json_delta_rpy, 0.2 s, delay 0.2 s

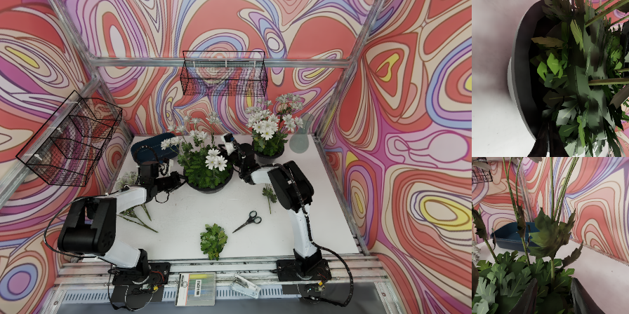R 495 31 156, 65 76 -9, 75 -65 -12, 31. L 364 176 90, 55 -64 -54, -5 -67 74, 4. Camera -145 -34 857, 64 -2 -77, -2 -100 1

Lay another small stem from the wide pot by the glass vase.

{"right": {"position": {"x": 3.6, "y": 4.0, "z": 0.2}, "rotation": {"roll": 0.0, "pitch": 0.2, "yaw": 0.0}}, "left": {"grip": 0.03}}
